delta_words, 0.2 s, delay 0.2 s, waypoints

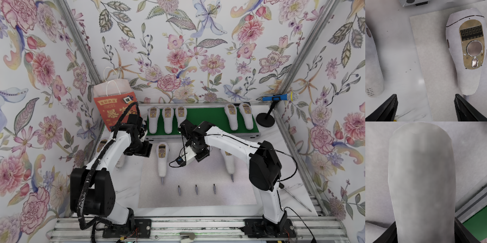R 63 780 448, -1 98 20, -58 -17 80, 62. L -208 755 438, 3 98 19, 99 0 -16, 74. Camera 875, -1 76 64, 100 1 0

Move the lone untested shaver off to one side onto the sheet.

R left 68 down 21 near 2 tipnear 1 ccw 22 tipleft 1 close 28 L right 0 tipaway 0 open 1
